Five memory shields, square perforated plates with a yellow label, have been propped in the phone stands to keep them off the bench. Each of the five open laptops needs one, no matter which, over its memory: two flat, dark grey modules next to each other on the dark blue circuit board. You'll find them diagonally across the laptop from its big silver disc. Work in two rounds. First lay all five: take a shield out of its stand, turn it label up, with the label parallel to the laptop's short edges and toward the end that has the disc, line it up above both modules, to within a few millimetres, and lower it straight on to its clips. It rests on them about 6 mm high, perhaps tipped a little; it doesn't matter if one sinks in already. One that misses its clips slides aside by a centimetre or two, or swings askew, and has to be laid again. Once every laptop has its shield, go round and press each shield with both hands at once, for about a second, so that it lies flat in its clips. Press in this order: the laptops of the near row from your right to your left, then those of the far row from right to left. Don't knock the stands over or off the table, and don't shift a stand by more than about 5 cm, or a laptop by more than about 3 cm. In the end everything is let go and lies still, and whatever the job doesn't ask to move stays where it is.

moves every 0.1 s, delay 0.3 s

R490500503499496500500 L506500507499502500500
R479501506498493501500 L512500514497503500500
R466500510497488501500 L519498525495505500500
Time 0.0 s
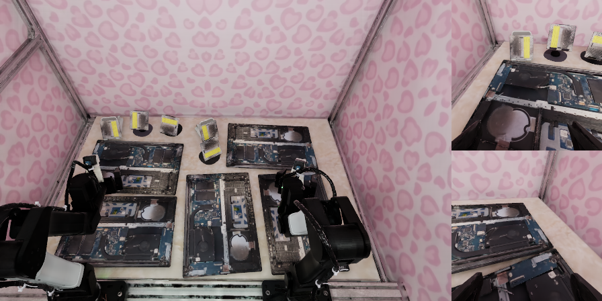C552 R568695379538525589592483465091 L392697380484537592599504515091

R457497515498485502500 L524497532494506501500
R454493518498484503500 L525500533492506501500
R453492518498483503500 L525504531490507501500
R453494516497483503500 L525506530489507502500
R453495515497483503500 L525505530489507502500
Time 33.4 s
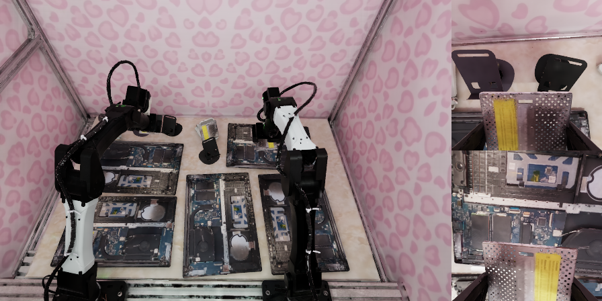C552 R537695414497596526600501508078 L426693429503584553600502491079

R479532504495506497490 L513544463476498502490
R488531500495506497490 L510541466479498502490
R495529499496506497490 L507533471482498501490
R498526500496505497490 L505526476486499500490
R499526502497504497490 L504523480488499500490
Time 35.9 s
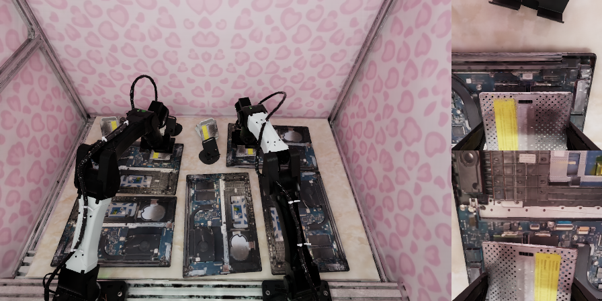C552 R523711417501598522600499501078 L435712411501598518600501493079

R500497501 L500497501
R500497501 L500497502
R500497501 L500498501
R500497501 L500497502
R500497501 L500498502
L500497502
L500498502
R501502498 L500498502
R501502497
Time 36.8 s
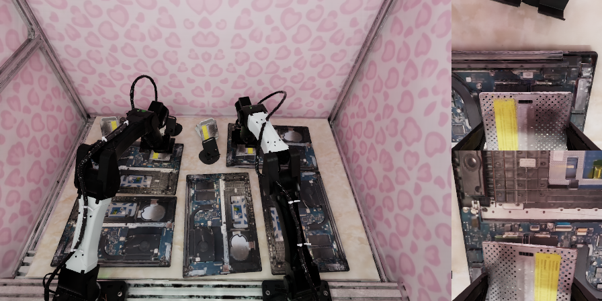C552 R522709418501597523600499501078 L435712410501598518600501493079

R501502497
R501502497
R501502497
R500502497
R500504497499499501490 L500502500
R500506499499500503490 L500505500
R500506501500500505490 L500509499
R497502505502500507490 L499512499
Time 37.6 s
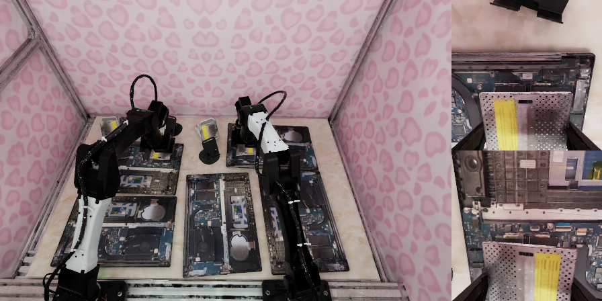C552 R523710417501597522600499501078 L436712411501598518600500493079

R497501506503500508490 L499514498
R499498503502500506490 L499510498
R498495500501499505490 L500509499499500500490
R498493500501499504490 L499509499
R498495500501499504490 L499510499
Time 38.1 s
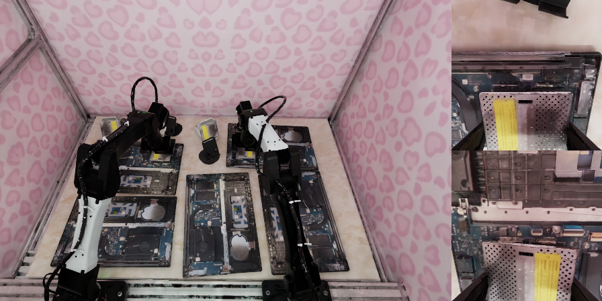C552 R523716417498598521600502500078 L435714410501598518600501493079

R498496500501499504490 L499511499
R498497500500499503490 L499512499
R498497500500499503490 L499513498
R498497500500499503490 L499513498
R498497500500499503490 L499513497
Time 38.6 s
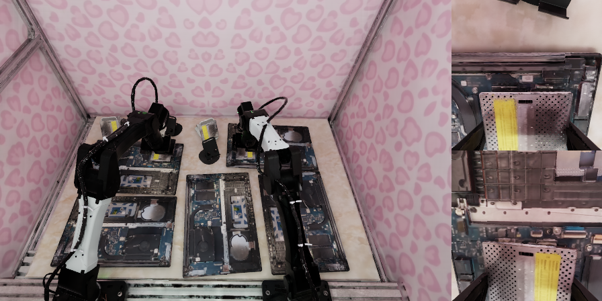C552 R523716417496598521600504500078 L436715411501598519600500493079

R498497500500499503490 L499512497
R498497500500499503490 L499512497
R498498500 L499511497
R498498500 L499510497
R498498500 L499507497
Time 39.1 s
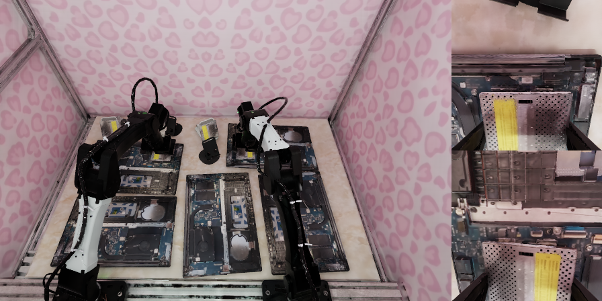C552 R523716417495598521600505500078 L436715411501598519600500493079

R498498500 L500503499
R498499500
R498499500
R498499500
R498499500
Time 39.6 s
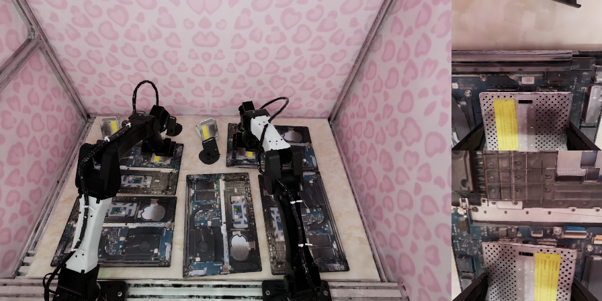C552 R523716417494598521600506501078 L435718410501598517600501493079

hold
hold
R500499500500500500514 L500501500500500500514
R500499501500500500514 L500501500500500500513
R501500500500500500510 L500501500500500500510
R503501500
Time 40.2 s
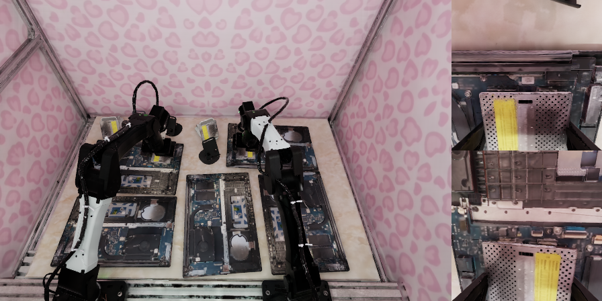C552 R522716417493598521600507501081 L435718410501598518600501493081

R504497500 L500496500
R504492500 L500493500
R504481500 L500484499
R504471500 L500475499
R503460502503501498500 L500465500
R503458499 L499458500
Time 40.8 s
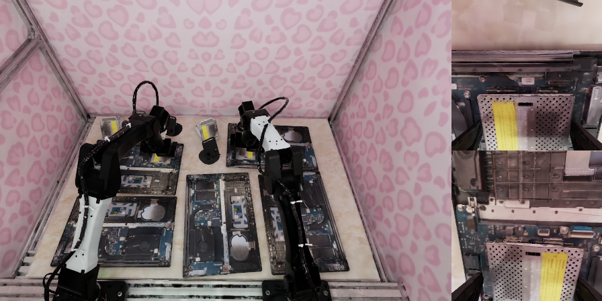C552 R521715416492598520600508501091 L435718410501598517600501493090

R501453489502498498500 L490455500504499500500
R499443485504496498500 L482456499505499501500
R497444482506494498500 L472459500509498501500
R492440484509492499500 L464452505514497501500
R489440486512491499500 L460448510518497501500
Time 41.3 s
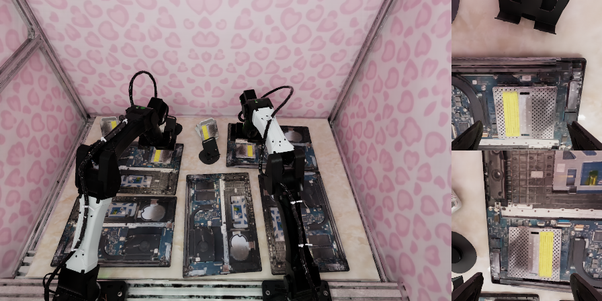C552 R521700417491597524600509502091 L436709412501598519600500493090

R492460491509494499500 L472452515518498501500
R489467494510492499500 L471458518520498502500
R484469498513491499500 L467464517522498503500
R483471500514490500500 L468467514520498503500
R476469507518489501500 L460463520524497503500
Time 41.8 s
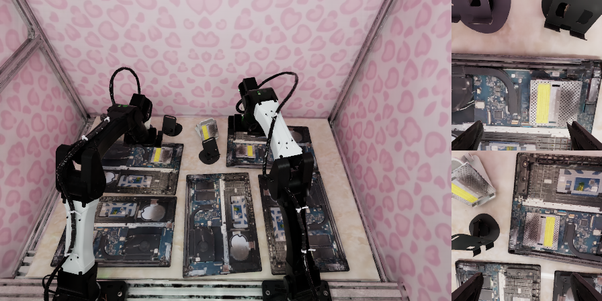C552 R518681411487594531599509512091 L424702412500596527600501497090

R473469515522488502500 L457460527528497503500
R476476517520490502500 L464463523526498503500
R472487524520489502500 L463466526527498503500
R468493531522489502500 L462468529528498503500
R470495531521490502500 L466468527526498503500
